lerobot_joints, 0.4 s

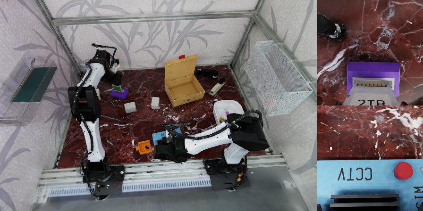R joints 84 92 44 -29 44 70, 143 -33 53, 71 10 -70, 15 -99 1, 91. L joints -2 123 111 -55 4 15, 509 268 124, 38 -10 -92, -32 -95 -3, 56. Camera -199 32 872, 57 -2 -82, -6 -100 -2
{"right_j1.pos": 83.7, "right_j2.pos": 92.2, "right_j3.pos": 44.3, "right_j4.pos": -28.8, "right_j5.pos": 44.4, "right_j6.pos": 69.9, "right_grip.pos": 98, "left_j1.pos": -1.8, "left_j2.pos": 123.4, "left_j3.pos": 110.8, "left_j4.pos": -55.0, "left_j5.pos": 4.5, "left_j6.pos": 15.1, "left_grip.pos": 60}

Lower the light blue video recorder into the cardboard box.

{"right_j1.pos": 83.6, "right_j2.pos": 92.4, "right_j3.pos": 44.2, "right_j4.pos": -27.5, "right_j5.pos": 43.3, "right_j6.pos": 68.9, "right_grip.pos": 97, "left_j1.pos": -1.8, "left_j2.pos": 123.4, "left_j3.pos": 110.8, "left_j4.pos": -55.0, "left_j5.pos": 4.5, "left_j6.pos": 15.1, "left_grip.pos": 15}
